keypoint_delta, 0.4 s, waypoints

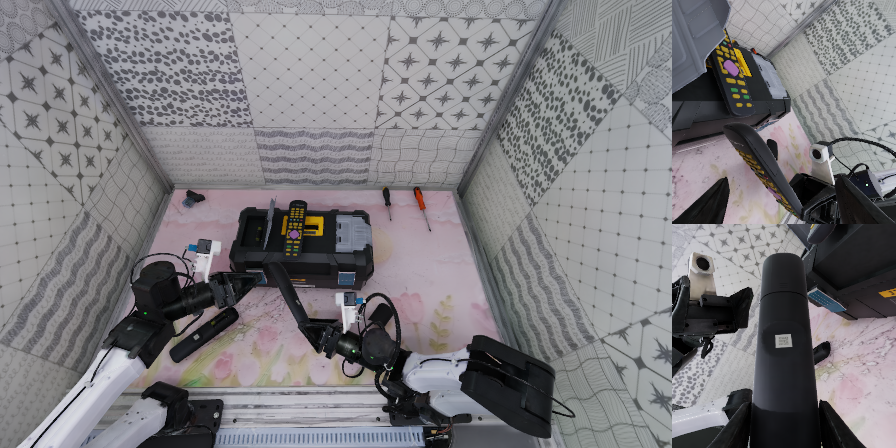R -50 731 248, -90 6 43, 27 85 44, 46. L -179 632 320, 82 23 52, 48 -76 -43, 73. Camera 896, 2 80 60, 100 -2 0

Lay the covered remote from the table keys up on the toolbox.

R496462512534460540502441512 L540479517469459555475484532
